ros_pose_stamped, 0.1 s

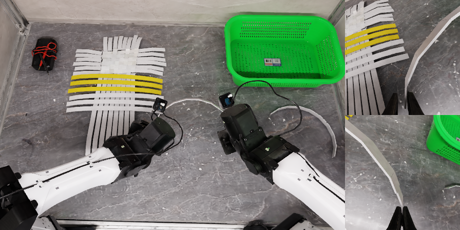R 293 -178 114, 61 2 -79, 31 -92 22, 1. L 304 52 89, 69 -9 -72, -32 -93 -18, 12. Camera 4 -2 859, 40 -1 -92, 0 -100 1
right_pose: {position: {x: 0.2931, y: -0.1784, z: 0.1143}, orientation: {x: 0.928, y: 0.186, z: 0.319, w: 0.054}}
right_gripper: {position: 0.0006}
left_pose: {position: {x: 0.3041, y: 0.0525, z: 0.0893}, orientation: {x: -0.909, y: 0.184, z: -0.372, w: 0.024}}
left_gripper: {position: 0.0119}

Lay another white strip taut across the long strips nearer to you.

right_pose: {position: {x: 0.2931, y: -0.1784, z: 0.1142}, orientation: {x: 0.928, y: 0.187, z: 0.319, w: 0.054}}
right_gripper: {position: 0.0000}
left_pose: {position: {x: 0.3061, y: 0.0459, z: 0.0931}, orientation: {x: -0.906, y: 0.188, z: -0.380, w: 0.010}}
left_gripper: {position: 0.0107}
